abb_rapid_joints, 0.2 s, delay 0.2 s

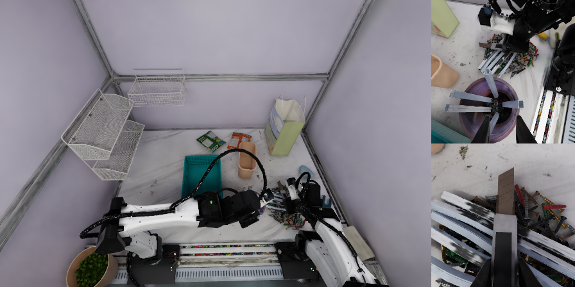R joints -7 40 18 -34 -9 -14, 203 -294 55, 56 10 -82, 18 -98 0, 28. L joints -80 83 73 -34 -14 -2, 112 -93 233, 35 -63 -69, -92 -36 -14, 24. Camera -127 53 877, 65 -1 -76, -2 -100 0
T_ROB_R: MoveAbsJ [-6.9,39.7,17.5,-33.6,-8.6,-13.6], vmax, fine, tool0;
T_ROB_R: g_MoveTo 27.9;
T_ROB_L: MoveAbsJ [-79.7,83.3,72.7,-33.8,-14.2,-2.1], vmax, fine, tool0;
T_ROB_L: g_MoveTo 23.5;

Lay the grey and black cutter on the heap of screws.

T_ROB_R: MoveAbsJ [-6.9,40.1,17.7,-33.8,-8.5,-13.6], vmax, fine, tool0;
T_ROB_R: g_MoveTo 44.4;
T_ROB_L: g_MoveTo 24.7;
